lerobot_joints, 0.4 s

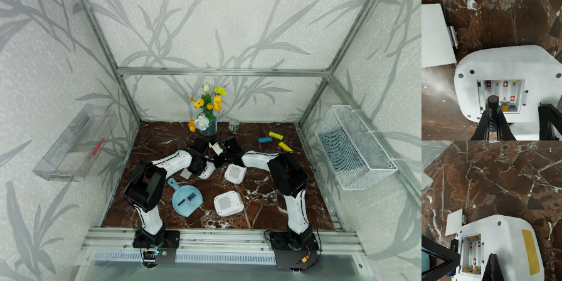R joints 36 122 78 0 -29 4, 388 74 66, 23 75 -61, 75 -54 -38, 0. L joints -27 102 66 -34 1 -86, 337 117 59, 27 -18 -94, 80 -51 33, 9. Camera -131 60 892, 62 1 -78, 1 -100 0
{"right_j1.pos": 35.6, "right_j2.pos": 122.5, "right_j3.pos": 78.2, "right_j4.pos": 0.4, "right_j5.pos": -28.8, "right_j6.pos": 4.3, "right_grip.pos": 0, "left_j1.pos": -27.3, "left_j2.pos": 101.8, "left_j3.pos": 66.0, "left_j4.pos": -34.5, "left_j5.pos": 0.6, "left_j6.pos": -86.0, "left_grip.pos": 10}

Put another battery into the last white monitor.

{"right_j1.pos": 35.6, "right_j2.pos": 123.3, "right_j3.pos": 77.7, "right_j4.pos": 0.0, "right_j5.pos": -27.9, "right_j6.pos": 4.2, "right_grip.pos": 0, "left_j1.pos": -26.8, "left_j2.pos": 101.8, "left_j3.pos": 64.7, "left_j4.pos": -32.3, "left_j5.pos": 0.7, "left_j6.pos": -86.1, "left_grip.pos": 6}
